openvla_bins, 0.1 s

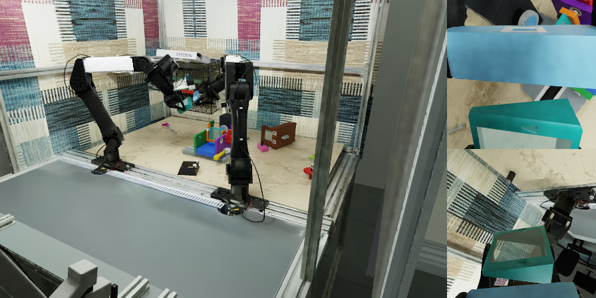R -112 -224 1359, -84 43 32, 14 74 -66, 70. L -180 -201 1372, 52 50 69, 14 75 -65, 60. Camera 576, 0 -93 -37

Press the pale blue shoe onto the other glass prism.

128 128 128 128 128 128 153 128 128 128 128 128 128 125
